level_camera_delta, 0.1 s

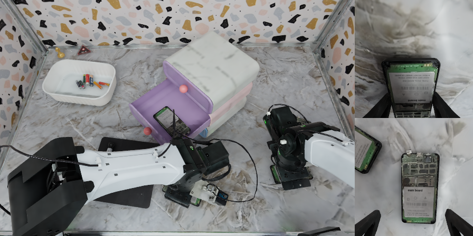R 307 657 207, 31 95 8, 14 4 -99, 88. L 7 674 149, -1 100 0, -39 0 -92, 57. Camera 697, -1 87 50, 100 2 0

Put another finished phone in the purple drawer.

R507517497499502498501 L505508501501499498459
